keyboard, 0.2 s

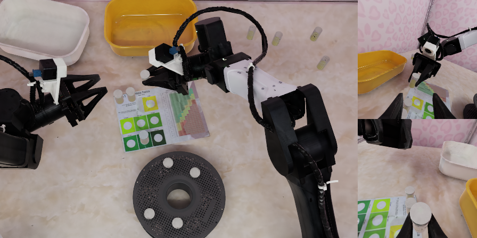R -57 797 438, -95 31 -7, -10 -7 99, 20. L -162 736 385, 87 -1 49, 47 -27 -84, 42. Camera 877, 2 92 38, 100 -2 0

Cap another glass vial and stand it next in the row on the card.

R> a3 f11 x20
